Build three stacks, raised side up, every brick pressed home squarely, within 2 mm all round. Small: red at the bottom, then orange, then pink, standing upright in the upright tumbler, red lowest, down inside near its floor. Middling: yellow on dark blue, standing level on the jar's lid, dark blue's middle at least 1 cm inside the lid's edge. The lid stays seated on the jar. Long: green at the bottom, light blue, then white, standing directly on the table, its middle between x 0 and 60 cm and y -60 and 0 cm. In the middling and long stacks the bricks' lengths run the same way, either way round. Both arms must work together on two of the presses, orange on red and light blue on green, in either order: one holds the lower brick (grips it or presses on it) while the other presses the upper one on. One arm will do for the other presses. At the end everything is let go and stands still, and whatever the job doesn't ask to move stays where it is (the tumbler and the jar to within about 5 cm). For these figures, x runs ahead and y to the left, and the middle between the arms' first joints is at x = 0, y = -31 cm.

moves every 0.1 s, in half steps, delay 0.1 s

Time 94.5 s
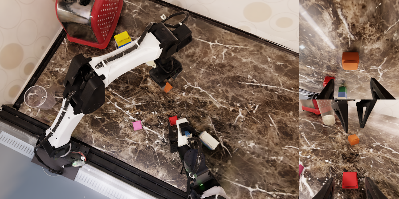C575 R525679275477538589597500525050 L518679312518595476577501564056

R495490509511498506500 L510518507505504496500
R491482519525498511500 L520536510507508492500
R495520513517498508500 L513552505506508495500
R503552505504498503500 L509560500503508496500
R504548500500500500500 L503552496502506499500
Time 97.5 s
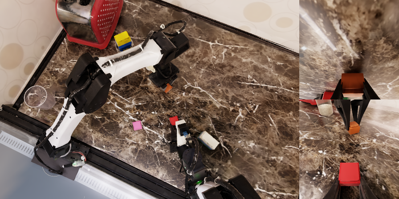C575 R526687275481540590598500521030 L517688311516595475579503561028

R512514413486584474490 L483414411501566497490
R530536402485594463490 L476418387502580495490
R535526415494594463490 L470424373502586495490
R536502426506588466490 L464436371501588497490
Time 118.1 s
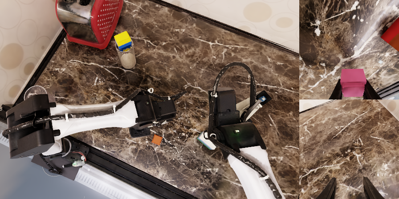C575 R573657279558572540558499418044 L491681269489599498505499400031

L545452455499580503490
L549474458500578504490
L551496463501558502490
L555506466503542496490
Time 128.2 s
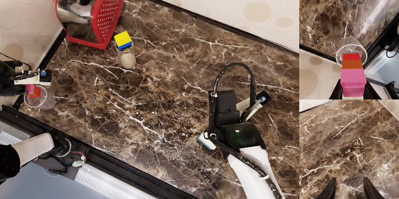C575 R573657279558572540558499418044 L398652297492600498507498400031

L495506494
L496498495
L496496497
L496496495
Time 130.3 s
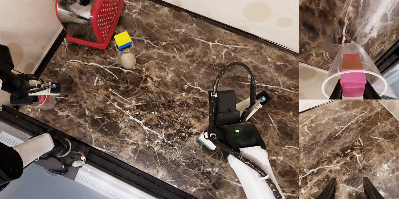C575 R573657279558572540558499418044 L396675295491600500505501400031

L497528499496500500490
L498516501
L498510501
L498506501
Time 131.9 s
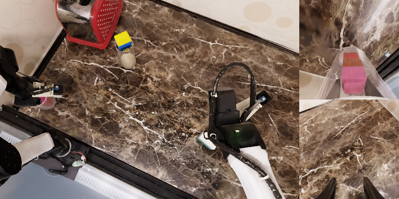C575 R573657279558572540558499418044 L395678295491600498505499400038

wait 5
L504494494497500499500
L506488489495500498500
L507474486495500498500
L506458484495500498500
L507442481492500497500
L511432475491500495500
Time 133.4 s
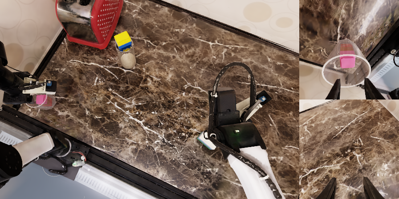C575 R573657279558572540558499418044 L396662294492600495509496400045

L587454521510494502510
L586480510504494500500
L564494499500492500500
L543498498500494500500
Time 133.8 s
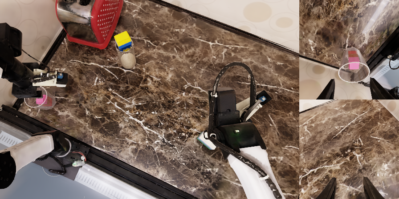C575 R573657279558572540558499418044 L411657299491600499503499400055

L519498493500492500500
L508496494500492500500
L504496494
L503496492
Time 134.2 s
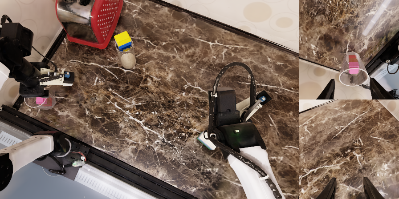C575 R573657279558572540558499418044 L412657299491600499506500400055

L503496492
L503496492
L502496495
L500496496
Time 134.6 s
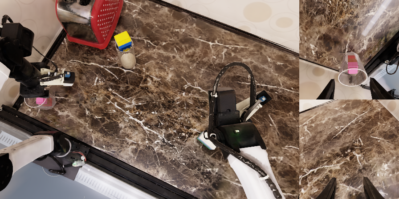C575 R573657279558572540558499418044 L413657298491600498507499400055

L501496497
hold
hold
hold
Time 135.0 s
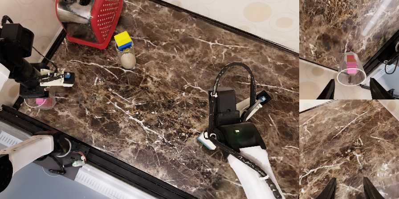C575 R573657279558572540558499418044 L413657298491600498508499400055

hold
hold
hold
hold
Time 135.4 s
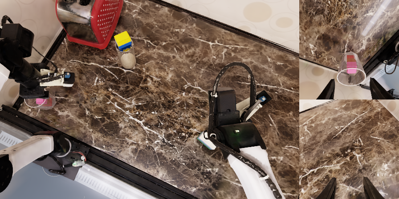C575 R573657279558572540558499418044 L413657298491600498508499400055

hold
hold
hold
hold
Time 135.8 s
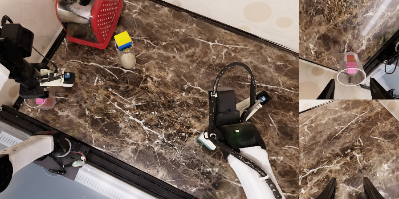C575 R573657279558572540558499418044 L413657298491600498508499400055

hold
hold
hold
hold
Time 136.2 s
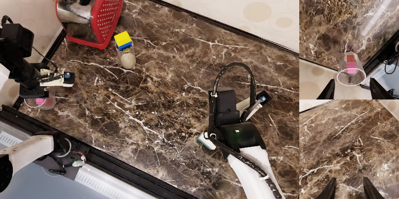C575 R573657279558572540558499418044 L413657298491600498508499400055

done
